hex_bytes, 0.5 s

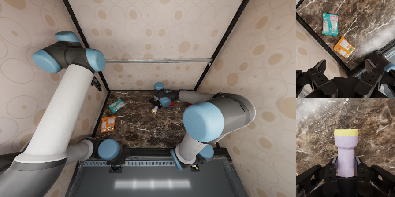R 90 769 530, 1 100 -1, -85 1 53, 34. L -343 416 444, 0 100 0, 77 0 -64, 85. Camera 884, 0 77 64, 100 0 0

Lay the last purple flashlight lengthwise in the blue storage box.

8077FD809800800800FFB800800800800800800001
